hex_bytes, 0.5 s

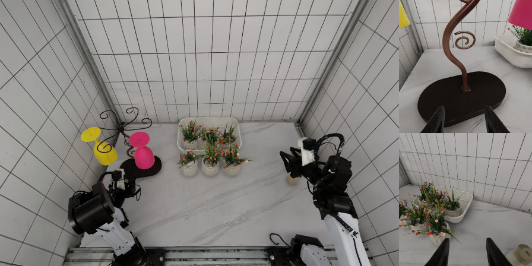R 325 612 431, -38 22 90, 92 1 38, 43. L -340 809 447, 13 17 98, 99 -1 -13, 43. Camera 905, -1 75 66, 100 2 0

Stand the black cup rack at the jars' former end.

done
